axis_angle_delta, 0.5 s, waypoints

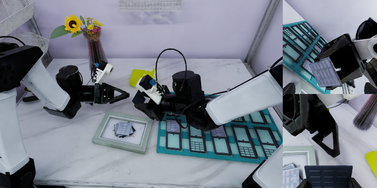R 286 -3 123, 47 82 -34, 88 -40 25, 47. L 297 58 140, 0 -100 0, -69 0 72, 85. Camera -148 -32 558, 73 5 -68, 5 -100 -2

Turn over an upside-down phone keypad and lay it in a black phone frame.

right position: 0.5 -0.1 1.4; rotation: 0.23 -0.67 0.71 28.7; gripper: 4.3
left position: 0.0 0.0 0.1; rotation: -0.34 -0.89 -0.31 0.2
